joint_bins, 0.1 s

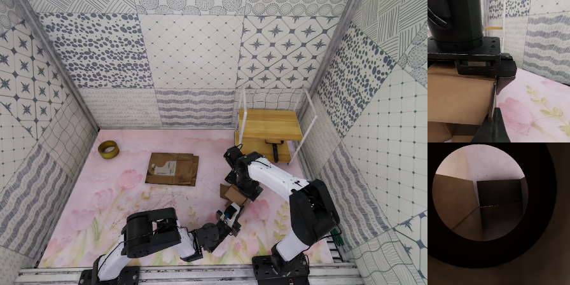R joints 26 90 63 -57 10 71, 275 -202 95, 16 -12 -98, -71 -70 -3, 92. L joints -78 127 49 80 -30 3, 186 -177 114, 67 -74 1, -74 -67 -1, 2. Camera -133 -28 888, 64 -7 -76, -7 -100 2

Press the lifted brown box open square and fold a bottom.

127 127 130 123 126 127 255 128 128 128 128 128 128 1
